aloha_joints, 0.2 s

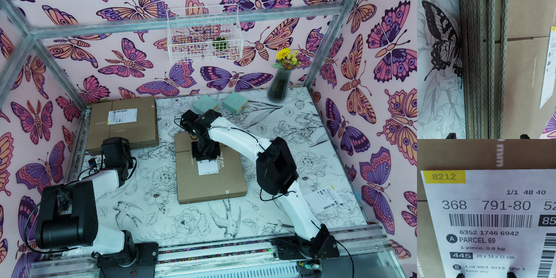R joints 45 134 121 -74 -3 41, 321 31 80, -2 7 -100, 8 -99 -7, 32. L joints 5 89 33 16 -11 -91, 384 368 73, 73 25 -63, 63 8 77, 48. Camera -82 12 876, 53 0 -85, -4 -100 -3
[0.084, 1.548, 0.574, 0.287, -0.197, -1.594, 0.50, 0.792, 2.343, 2.110, -1.299, -0.046, 0.713, 0.34]

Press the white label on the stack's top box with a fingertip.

[0.123, 1.485, 0.481, 0.385, 0.009, -1.499, 0.51, 0.785, 2.347, 2.230, -1.413, -0.046, 0.707, 0.00]
